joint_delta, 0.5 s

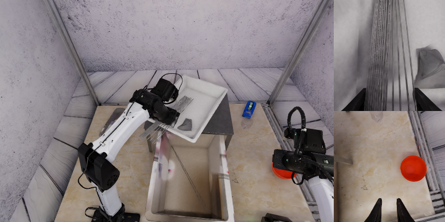R joints -6 54 62 -67 0 0, 220 -336 224, 51 -7 -85, -14 -99 0, 24. L joints -29 100 108 -69 -2 -3, 366 106 267, 43 -21 -88, -43 -90 0, 63. Camera -150 43 883, 67 9 -74, 9 -100 -4

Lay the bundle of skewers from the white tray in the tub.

R500500500500500500501 L499498496501498500483
